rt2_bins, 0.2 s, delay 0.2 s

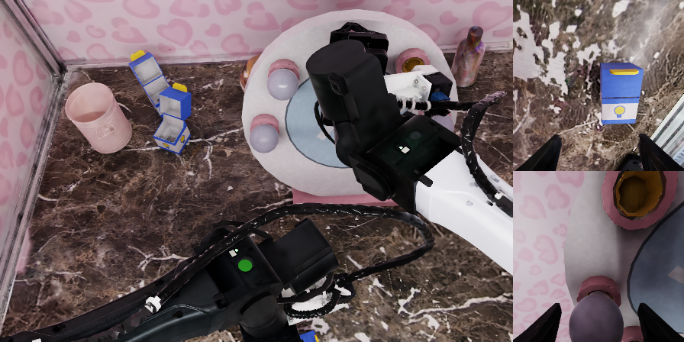R 478 -11 290, 93 6 -36, -37 11 -92, 74. L 157 88 103, -2 -5 -100, -93 -38 4, 71. Camera 4 1 856, 47 15 -87, 7 -99 -13

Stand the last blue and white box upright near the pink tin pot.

0 119 125 129 128 130 127 46 123 124 125 129 128 127 56
